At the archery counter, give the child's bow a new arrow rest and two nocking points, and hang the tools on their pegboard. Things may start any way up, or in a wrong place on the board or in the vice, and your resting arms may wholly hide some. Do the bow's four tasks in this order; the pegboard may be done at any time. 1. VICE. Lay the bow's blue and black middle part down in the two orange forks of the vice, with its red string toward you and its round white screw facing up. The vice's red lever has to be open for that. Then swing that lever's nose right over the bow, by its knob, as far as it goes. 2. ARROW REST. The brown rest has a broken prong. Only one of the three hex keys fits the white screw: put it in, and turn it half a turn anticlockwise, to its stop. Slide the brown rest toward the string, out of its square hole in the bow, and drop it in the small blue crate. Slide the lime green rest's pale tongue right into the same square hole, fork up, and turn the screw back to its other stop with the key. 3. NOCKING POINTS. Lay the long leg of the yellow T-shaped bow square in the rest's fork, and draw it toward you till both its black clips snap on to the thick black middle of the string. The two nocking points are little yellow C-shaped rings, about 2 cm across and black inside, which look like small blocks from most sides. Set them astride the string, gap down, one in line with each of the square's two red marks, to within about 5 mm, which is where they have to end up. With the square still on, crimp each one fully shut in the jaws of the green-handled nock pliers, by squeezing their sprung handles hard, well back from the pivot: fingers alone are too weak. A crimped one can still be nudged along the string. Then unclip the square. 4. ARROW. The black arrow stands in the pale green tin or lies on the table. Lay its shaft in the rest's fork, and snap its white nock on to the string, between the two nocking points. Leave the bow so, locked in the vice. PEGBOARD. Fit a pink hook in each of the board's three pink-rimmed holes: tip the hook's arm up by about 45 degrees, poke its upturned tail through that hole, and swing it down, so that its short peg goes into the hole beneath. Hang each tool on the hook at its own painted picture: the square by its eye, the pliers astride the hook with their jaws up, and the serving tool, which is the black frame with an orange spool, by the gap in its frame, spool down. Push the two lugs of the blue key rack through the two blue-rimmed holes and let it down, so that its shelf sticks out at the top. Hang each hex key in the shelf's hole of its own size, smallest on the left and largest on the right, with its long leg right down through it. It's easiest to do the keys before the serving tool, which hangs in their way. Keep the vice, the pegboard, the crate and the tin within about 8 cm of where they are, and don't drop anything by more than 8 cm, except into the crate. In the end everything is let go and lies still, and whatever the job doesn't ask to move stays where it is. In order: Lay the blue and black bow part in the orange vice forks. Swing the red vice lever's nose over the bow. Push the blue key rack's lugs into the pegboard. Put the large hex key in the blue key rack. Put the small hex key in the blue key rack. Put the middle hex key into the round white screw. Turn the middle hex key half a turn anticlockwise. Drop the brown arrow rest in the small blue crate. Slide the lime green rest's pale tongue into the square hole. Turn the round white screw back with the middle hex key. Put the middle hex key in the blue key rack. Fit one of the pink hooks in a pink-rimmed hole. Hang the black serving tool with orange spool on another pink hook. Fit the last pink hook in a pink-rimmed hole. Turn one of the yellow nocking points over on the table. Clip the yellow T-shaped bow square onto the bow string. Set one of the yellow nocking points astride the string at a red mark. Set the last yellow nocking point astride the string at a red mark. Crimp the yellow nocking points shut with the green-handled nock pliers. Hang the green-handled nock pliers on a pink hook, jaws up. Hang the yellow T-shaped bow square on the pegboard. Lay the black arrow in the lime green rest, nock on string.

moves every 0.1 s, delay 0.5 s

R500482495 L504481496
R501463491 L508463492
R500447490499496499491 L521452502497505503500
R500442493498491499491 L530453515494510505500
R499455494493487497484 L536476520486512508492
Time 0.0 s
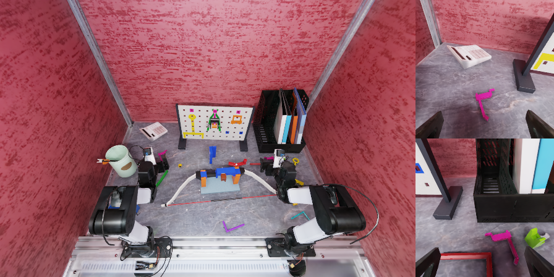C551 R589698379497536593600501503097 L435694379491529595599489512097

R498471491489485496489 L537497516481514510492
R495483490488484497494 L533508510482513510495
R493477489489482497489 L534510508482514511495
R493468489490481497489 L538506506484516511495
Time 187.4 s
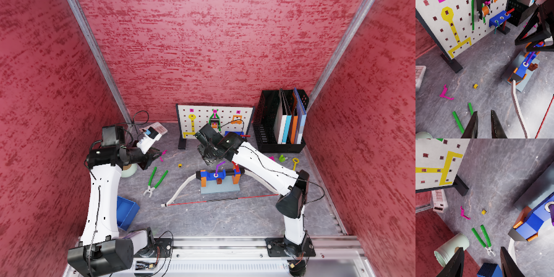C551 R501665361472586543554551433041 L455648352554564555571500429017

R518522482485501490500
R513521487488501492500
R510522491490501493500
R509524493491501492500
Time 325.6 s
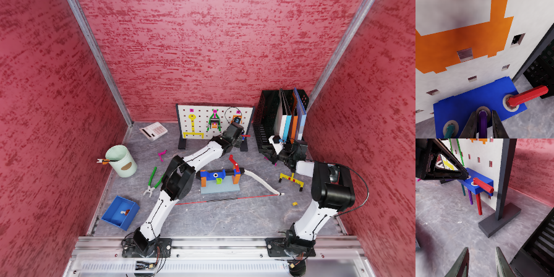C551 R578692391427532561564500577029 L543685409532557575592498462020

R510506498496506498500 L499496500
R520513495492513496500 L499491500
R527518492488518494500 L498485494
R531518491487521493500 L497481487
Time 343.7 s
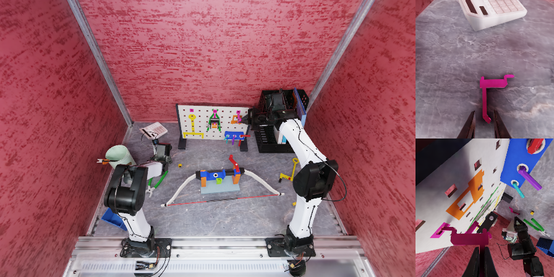C551 R543652404431558545499560420005 L436711388469569566591501542023

R499494509506501500495
R499494510506501500495
R499493511507501500495
R499493511507501500495
R499493511507501500495
R499493511507501500495
R499493511507501500495
R499493511507501500495
R500493511507501500495
R500497504503501500495
R500501498
R499501497
R500501497
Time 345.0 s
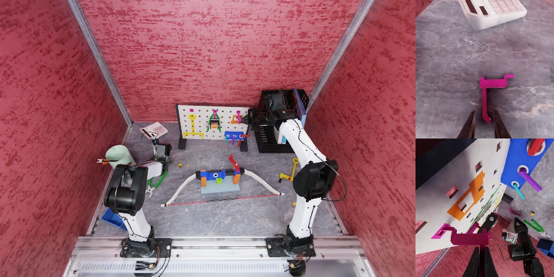C551 R543652405432557546498562421005 L436711388469569566591501542023

R501501497
R501501497
R500501497
R500501497
R500500497
R501500497
R501500497
R500496502506500500495
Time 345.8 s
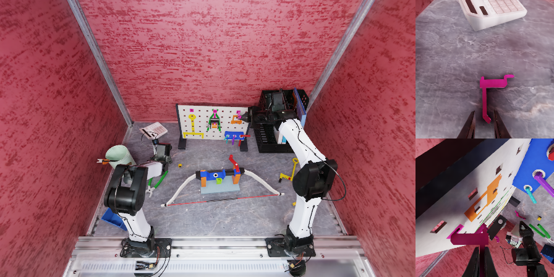C551 R543651408433554550497566425005 L436711388469569566591501542023

R499491507513499500495
R500489508516499500495
R500489509517499500495
R500488510519499500495
R500487511521499500495
R501487511522500499495
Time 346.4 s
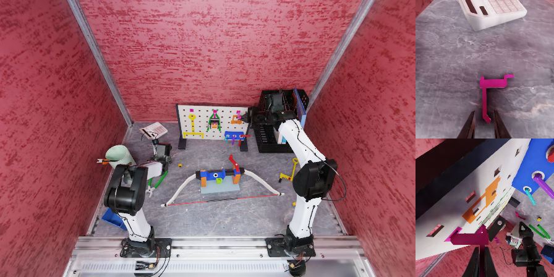C551 R543652408433554551497567426005 L436710388469569566591501542023

R500487511522500499495
R501485511524501499495
R502484511525501499495
R502484511526502498495
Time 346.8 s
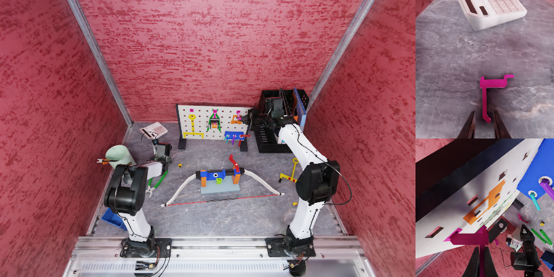C551 R543653408432548555497574432005 L436710388469569566591501542023

R502484511526502498495
R502486510526502498495
R502487509526502498495
R502490508524502498496
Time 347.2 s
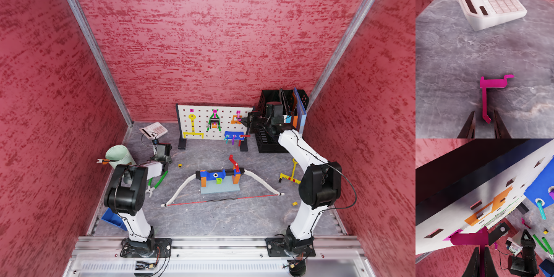C551 R543654409431540561497582443005 L436710388469569566591501542023

R503493507521502498495
R503496506519502498495
R502499506517502498495
R501498505514501498495
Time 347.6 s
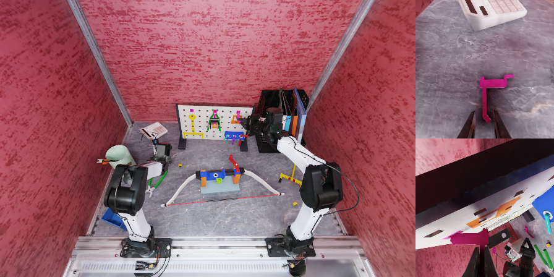C551 R543656409431529567498591458005 L436710388469569566591501542023

R501500506513501498495
R501503507513500498495
R500504506511500498495
R500505506511500498495
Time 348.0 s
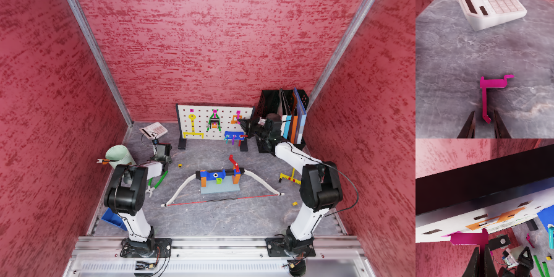C551 R543657410432519571498596473005 L436710388469569566591501542023

R501507507511500498495
R501507507513500498495
R502506508514500498495
R502505506511500498495
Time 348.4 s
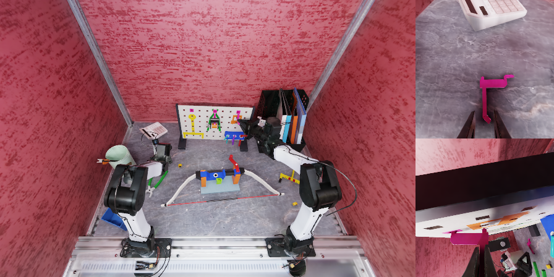C551 R543658410432512573498598482005 L436710388469569566591501542023

R502504505508500498495
R502504504505500498495
R502504504504500498495
R502504504503500498495
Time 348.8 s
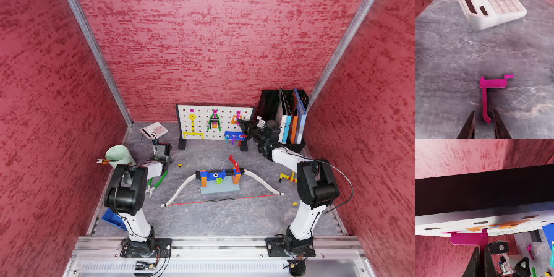C551 R543659411433505574498600491005 L436710388469569566591501542023

R502505503503500498495
R501504503
R501504502
R501503502
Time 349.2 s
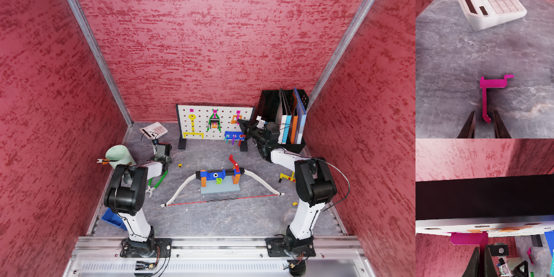C551 R543659412433501574498600497005 L436710388469569566591501542023

R501503501
R501503501
R501503501
R501503502
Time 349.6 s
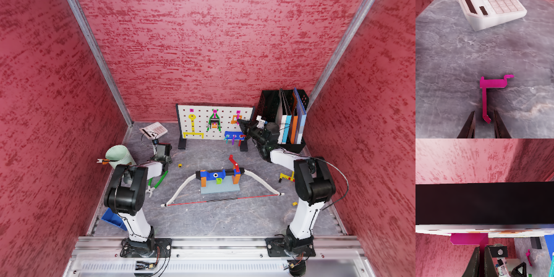C551 R543659412432500574500600500005 L436710388469569566591501542023

R501503501
R501503501
R501503501
R501503501
R501503501
R501503501499501500524
R501503501499501500524
R500502501499501500518
R497497497
R495494496
R495494496
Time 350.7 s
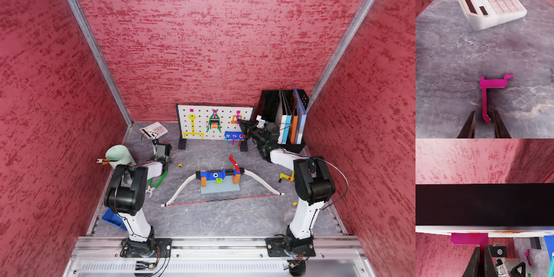C551 R543659412432499573500600501008 L436710388469569566591501542023

R496494496
R497494496
R498494497
R498494497
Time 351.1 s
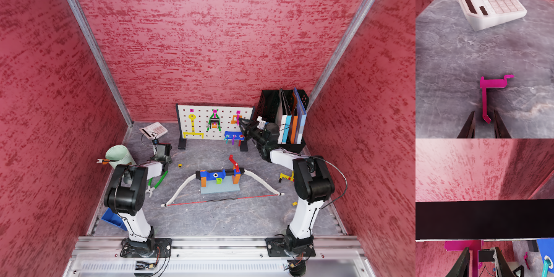C551 R545661414434501575500600499028 L436710388469569566591501542023

R499494497
R499494498
R499494498
R499495498
R499496499
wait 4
R505501494
R511501488
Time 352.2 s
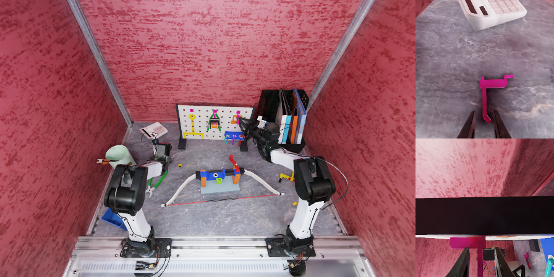C551 R545660413434500575500600500028 L436710388469569566591501542023

R516505476500500499500
R519505469501501499500
R510509467501504496505
R498511468502506493505
R490511474503507491500
R477505484503506486500
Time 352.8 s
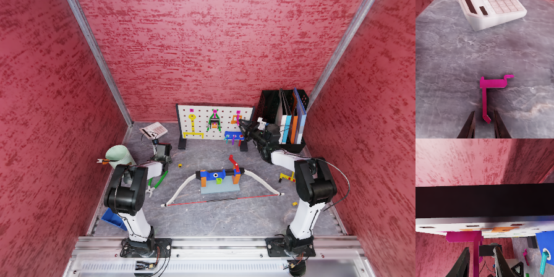C551 R545662410433502574501600497028 L436710388469569566591501542023

R472499496502507482500
R477497503502508482500
R476491507503508479508
R477489509503508476508
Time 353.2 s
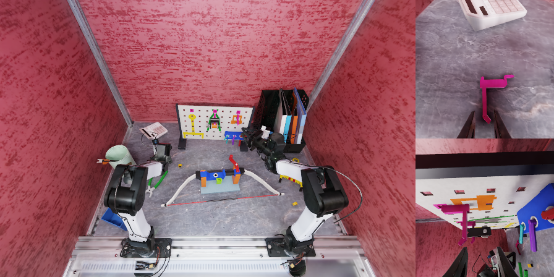C551 R547666398435507575504600494032 L436710388469569566591501542023

R477489507503507473508
R479490505504507471505
R488496504503507469507
R493500504503508468505
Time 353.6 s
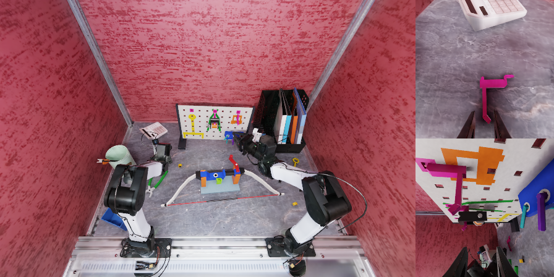C551 R535666393437514576518598496034 L436710388469569566591501542023

R498502506504508468506
R500504508505508468500
R502506511505509468506
R503508515506509468500
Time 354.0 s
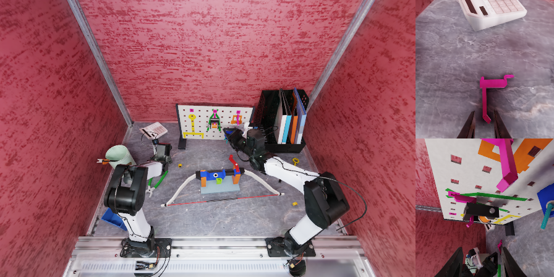C551 R525660393443524578540592501045 L436710388469569566591501542023

R503509518506510468506
R503508520507510468500
R501502521508510469506
R499497521509510471505
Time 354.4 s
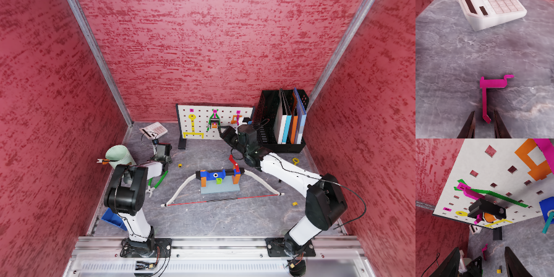C551 R521656392453532582562578505052 L436710388469569566591501542023

R497495520509510473505
R495495519509510475500
R492499517508510476500
R490503515507510476500
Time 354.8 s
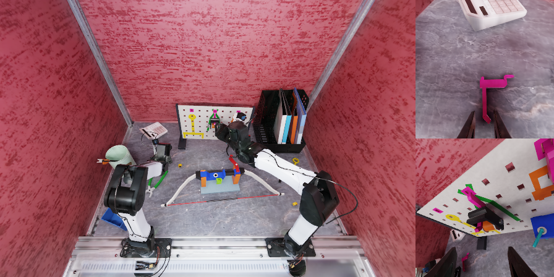C551 R519654395467535588581558507059 L436710388469569566591501542023

R492513512504509476500
R495520509501509476500
R500521508499508481500
R503521508498507485500
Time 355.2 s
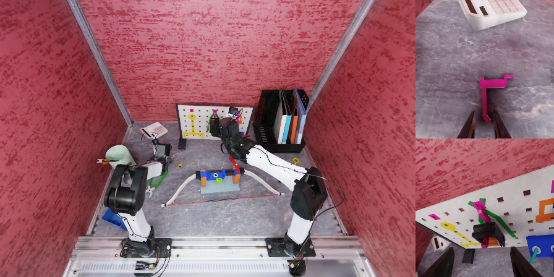C551 R516649399480531593592538507064 L436710388469569566591501542023

R505520507498505488500
R505520507498505490500
R503520506498504491500
R502523506497504491500
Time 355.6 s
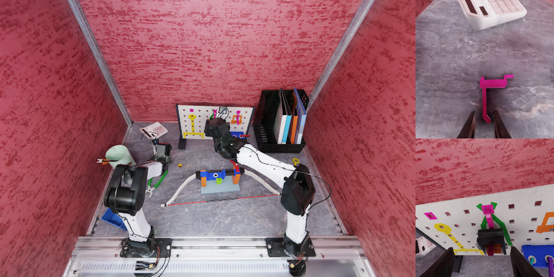C551 R511650401490529595598519504064 L436710388469569566591501542023

R502525506496504491500
R501525506496504491500
R501521506497504493500
R500515505498503495500
